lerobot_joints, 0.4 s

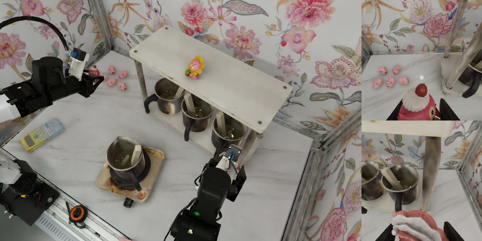R joints 7 54 49 -19 7 3, 339 -291 274, 91 -2 -40, -1 -100 2, 55. L joints -11 70 58 -13 -8 -4, 399 253 272, 90 -3 -43, -4 -100 0, 41. Camera 51 -301 880, 47 28 -84, 51 -86 0
{"right_j1.pos": 6.7, "right_j2.pos": 54.2, "right_j3.pos": 49.3, "right_j4.pos": -18.6, "right_j5.pos": 7.3, "right_j6.pos": 2.5, "right_grip.pos": 59, "left_j1.pos": -11.5, "left_j2.pos": 70.2, "left_j3.pos": 57.9, "left_j4.pos": -13.2, "left_j5.pos": -7.9, "left_j6.pos": -4.1, "left_grip.pos": 44}

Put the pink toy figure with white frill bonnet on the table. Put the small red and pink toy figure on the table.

{"right_j1.pos": 3.5, "right_j2.pos": 54.6, "right_j3.pos": 37.0, "right_j4.pos": -4.4, "right_j5.pos": 5.0, "right_j6.pos": 2.1, "right_grip.pos": 18, "left_j1.pos": -6.6, "left_j2.pos": 69.5, "left_j3.pos": 45.8, "left_j4.pos": 0.8, "left_j5.pos": -5.6, "left_j6.pos": -3.0, "left_grip.pos": 0}
